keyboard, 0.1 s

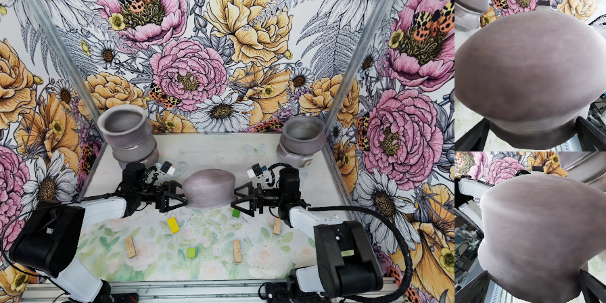R 30 667 382, -100 7 3, 7 58 81, 93. L -138 683 394, 99 9 -6, 1 -64 -77, 93. Camera 862, 0 75 66, 100 0 0

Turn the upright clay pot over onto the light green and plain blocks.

R> a1 f3 s5 i1 q1 l1 L> a1 f2 s5 i1 j1
